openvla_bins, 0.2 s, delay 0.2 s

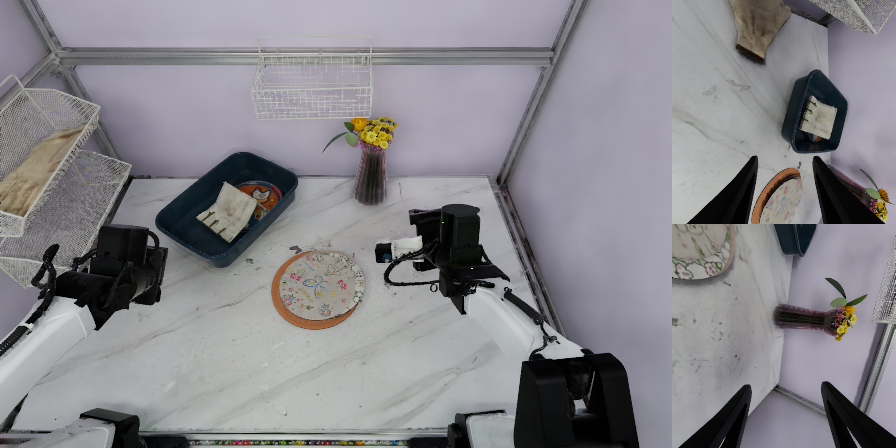R 169 11 824, -23 -33 92, -13 -92 -36, 69. L -365 89 785, -15 -5 99, 18 -98 -2, 55. Camera 824, 0 -64 -76

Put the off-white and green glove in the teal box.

128 128 128 128 128 128 192 128 128 128 128 128 128 152
